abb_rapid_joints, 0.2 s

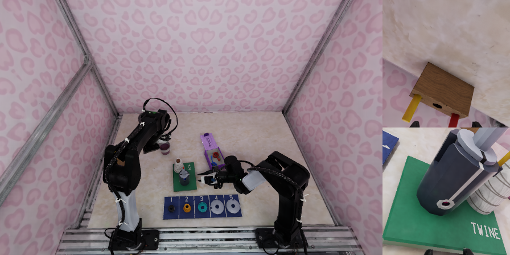R joints 35 113 33 50 -42 -53, 259 18 43, 14 92 -37, 87 7 49, 25. L joints -15 112 97 -78 -30 44, 370 296 149, 6 51 -86, -85 -42 -31, 44. Camera -115 61 884, 64 0 -77, -1 -100 -1
T_ROB_R: MoveAbsJ [34.9,112.8,33.0,50.4,-41.6,-52.9], vmax, fine, tool0;
T_ROB_R: g_MoveTo 24.8;
T_ROB_L: MoveAbsJ [-14.5,112.5,97.4,-78.4,-30.3,44.4], vmax, fine, tool0;
T_ROB_L: g_MoveTo 43.6;

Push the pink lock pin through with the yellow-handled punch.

T_ROB_R: MoveAbsJ [35.0,112.1,33.0,50.3,-41.6,-52.8], vmax, fine, tool0;
T_ROB_R: g_MoveTo 24.2;
T_ROB_L: MoveAbsJ [-10.9,113.6,98.9,-78.6,-33.9,56.4], vmax, fine, tool0;
T_ROB_L: g_MoveTo 43.2;
